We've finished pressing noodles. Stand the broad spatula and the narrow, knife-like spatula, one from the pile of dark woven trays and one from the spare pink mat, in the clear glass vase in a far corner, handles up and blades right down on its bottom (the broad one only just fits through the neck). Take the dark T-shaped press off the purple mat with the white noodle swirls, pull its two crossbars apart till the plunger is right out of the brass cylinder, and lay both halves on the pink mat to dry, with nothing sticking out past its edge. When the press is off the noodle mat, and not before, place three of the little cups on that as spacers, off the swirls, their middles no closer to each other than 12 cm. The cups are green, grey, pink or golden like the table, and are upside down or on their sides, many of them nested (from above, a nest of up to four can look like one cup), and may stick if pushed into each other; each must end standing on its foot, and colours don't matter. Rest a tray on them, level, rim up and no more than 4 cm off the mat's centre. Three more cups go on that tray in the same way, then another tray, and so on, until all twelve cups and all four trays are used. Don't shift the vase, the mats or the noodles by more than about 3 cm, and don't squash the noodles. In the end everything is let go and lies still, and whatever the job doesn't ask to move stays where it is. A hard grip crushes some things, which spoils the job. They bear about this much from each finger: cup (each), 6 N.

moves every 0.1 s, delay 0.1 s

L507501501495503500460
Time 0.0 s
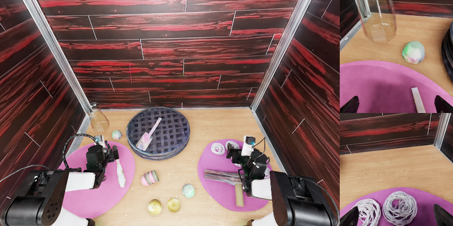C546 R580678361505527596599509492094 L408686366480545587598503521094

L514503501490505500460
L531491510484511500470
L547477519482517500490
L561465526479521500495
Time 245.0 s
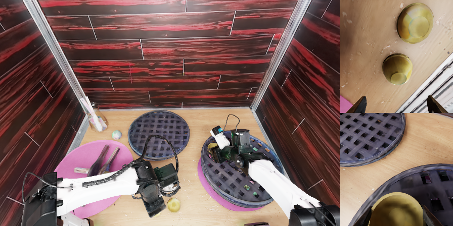C546 R545671353464568564588503547058 L477682297500600498548498412075

R510518501497504495500
R509515501497504496500
R507509500499503497500
R504503501
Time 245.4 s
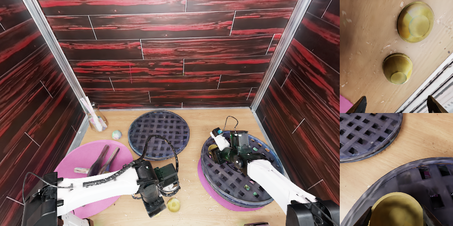C546 R547676352468571563590501544058 L477682297500600498548498412075

R502500501501501499524
R500499501500500500524
R499500500500500500514
hold
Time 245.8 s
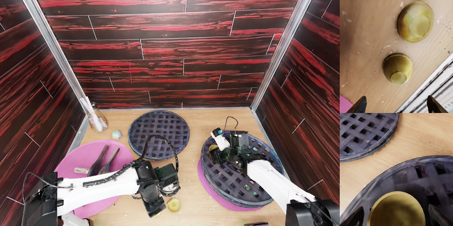C546 R548676353470571564590500543082 L477682297500600498548498412075

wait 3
R499497498 L502504501501500499500
R500494496498499500500 L504508501
R500486494497499501500 L503520500501500498500
R499476492497499501500 L501531499
R494464490494499506494 L498538497
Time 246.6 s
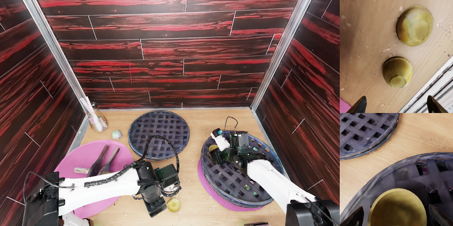C546 R548675352470573561590501543082 L477686298501600499548499412075

R489459486491499511494 L500538498
R478464478480499521500 L502533500
R470472470470499529500 L502529501501500498500
R462481465460499535500 L501522501
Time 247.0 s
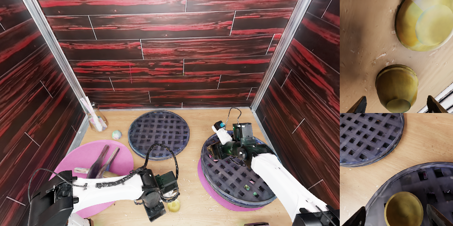C546 R544662351460573555589516544077 L476696297500600498547499412075

R458489461453499539500 L500517500501499500500
R456493458447501540500 L499511500
R455491458445502541500 L498507499
R456486460444503539500 L496505498
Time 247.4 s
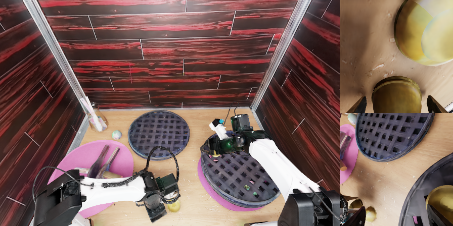C546 R533662344434571524575561526077 L477699297500600499547499412075

R456483462444503538500 L495505498
R460483465447503534500 L495505498
R462483468451502530500 L495505498
R470484475462501523500 L496504498499499500482
